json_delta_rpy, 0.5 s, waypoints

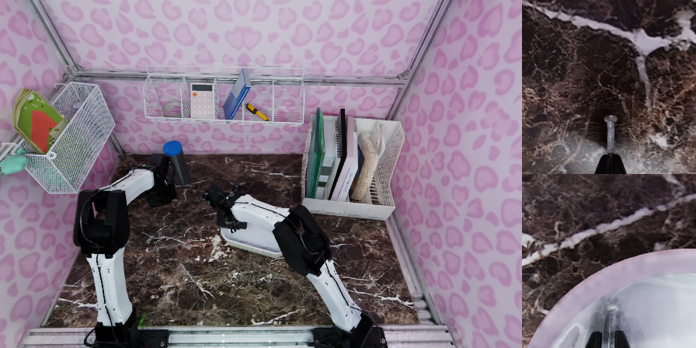R 375 39 23, 35 2 -94, -11 -99 -6, 9. L 464 306 24, 24 12 -96, 35 -94 -3, 2. Camera -107 -46 876, 64 -1 -77, -1 -100 1

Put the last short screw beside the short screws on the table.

{"right": {"position": {"x": 0.7, "y": -3.4, "z": -6.6}, "rotation": {"roll": -0.2, "pitch": 0.0, "yaw": -0.3}}, "left": {"position": {"x": -7.5, "y": -0.1, "z": -7.9}, "rotation": {"roll": 0.1, "pitch": 1.4, "yaw": 0.0}, "grip": 0.00}}
